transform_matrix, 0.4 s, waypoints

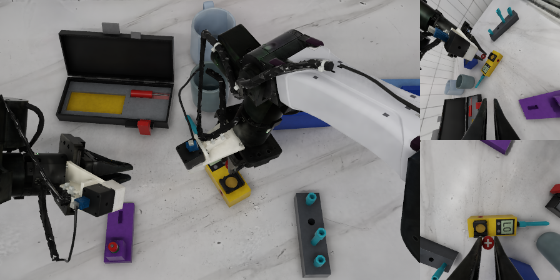R 307 -31 76, -13 28 -95, 88 47 2, 19. L 267 136 124, 26 -80 -54, -75 19 -63, 10. Camera 10 -4 703, 47 1 -88, 0 -100 -1
right matrix: -0.456 0.880 -0.131 0.307 0.835 0.474 0.279 -0.031 0.307 0.018 -0.951 0.076; gripper: 0.019
left matrix: -0.607 -0.752 0.257 0.267 -0.572 0.189 -0.798 0.136 0.551 -0.632 -0.545 0.124; gripper: 0.010

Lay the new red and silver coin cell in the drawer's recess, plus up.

right matrix: -0.461 0.869 -0.180 0.293 0.833 0.494 0.250 -0.036 0.306 -0.034 -0.951 0.071; gripper: 0.013
left matrix: -0.607 -0.752 0.258 0.267 -0.573 0.189 -0.797 0.137 0.551 -0.632 -0.545 0.124; gripper: 0.009
